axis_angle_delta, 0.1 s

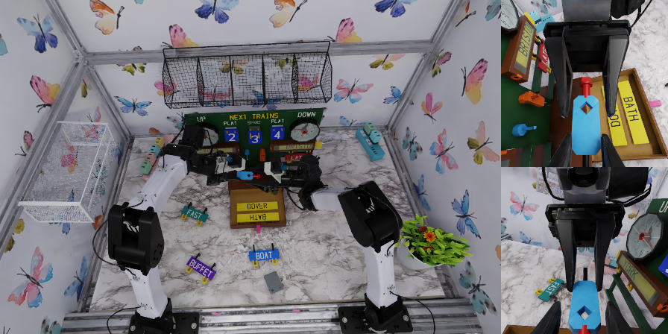R 397 37 189, 8 100 4, 96 -9 26, 43. L 401 79 196, 9 -79 -61, -96 10 -28, 26. Camera -89 36 945, 57 0 -82, -3 -100 -2

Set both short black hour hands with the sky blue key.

right position: 0.0 0.0 0.0; rotation: 0.17 0.58 -0.80 0.2; gripper: 4.1
left rotation: 0.24 0.97 0.03 0.1; gripper: 1.4
